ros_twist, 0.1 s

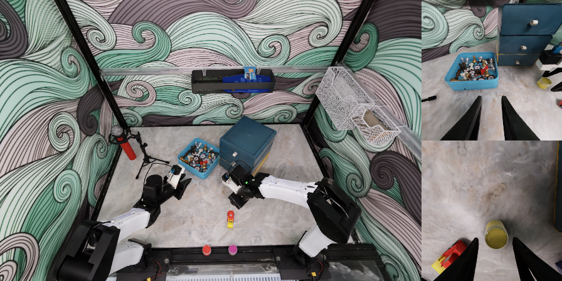R 239 -79 32, 22 20 -95, 68 -73 0, 56. L 300 148 119, 72 -61 -33, -65 -76 0, 32. Camera -130 38 871, 65 0 -76, -2 -100 -1

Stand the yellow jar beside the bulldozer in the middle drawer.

right_twist: {linear: {x: 0.002, y: 0.003, z: -0.025}, angular: {x: 0.01, y: 0.00, z: -0.03}}
right_gripper: {position: 0.056}
left_twist: {linear: {x: 0.000, y: 0.000, z: 0.000}, angular: {x: 0.00, y: 0.00, z: 0.00}}
left_gripper: {position: 0.032}
